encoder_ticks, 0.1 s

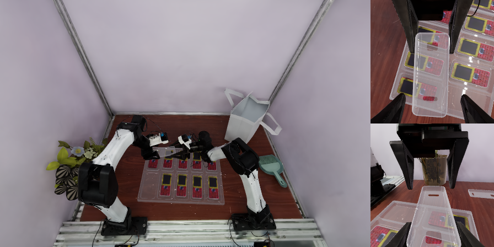R joints 33 128 65 62 -68 2, 328 87 138, -17 99 -2, 98 17 -5, 54. L joints -9 94 78 -64 30 67, 310 167 166, 8 -51 -86, -98 -18 2, 74. Camera -127 56 903, 65 -5 -76, -4 -100 3
2422,3500,2786,2752,1280,2068,54,1945,3113,2940,1320,2384,2807,74

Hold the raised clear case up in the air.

2366,3456,2734,2772,1237,2059,13,1945,3112,2976,1286,2390,2807,74
